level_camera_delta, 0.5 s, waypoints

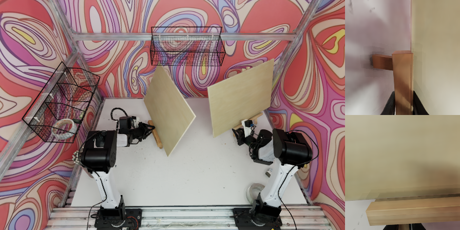R 361 833 571, -48 24 84, 87 8 48, 14. L -126 825 572, 71 43 55, 41 -90 18, 21. Camera 879, -1 77 64, 100 1 0

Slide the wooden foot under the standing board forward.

R527502499500475501486 L501500500499501499479
